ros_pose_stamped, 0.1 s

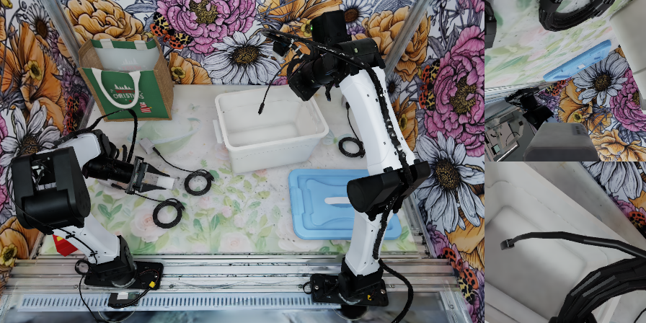R 439 -120 327, 57 30 -77, 73 -61 30, 15. L 231 225 124, 7 -89 -45, 87 -17 46, 34. Camera -162 -7 844, 55 2 -83, 6 -100 2
right_pose: {position: {x: 0.4387, y: -0.1201, z: 0.3273}, orientation: {x: 0.830, y: 0.441, z: 0.341, w: 0.001}}
right_gripper: {position: 0.0150}
left_pose: {position: {x: 0.2307, y: 0.2252, z: 0.1244}, orientation: {x: 0.727, y: 0.444, z: -0.239, w: 0.466}}
left_gripper: {position: 0.0337}

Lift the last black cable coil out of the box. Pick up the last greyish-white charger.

right_pose: {position: {x: 0.4390, y: -0.1200, z: 0.3274}, orientation: {x: 0.831, y: 0.441, z: 0.340, w: 0.002}}
right_gripper: {position: 0.0000}
left_pose: {position: {x: 0.2289, y: 0.2211, z: 0.1330}, orientation: {x: 0.711, y: 0.448, z: -0.250, w: 0.481}}
left_gripper: {position: 0.0000}
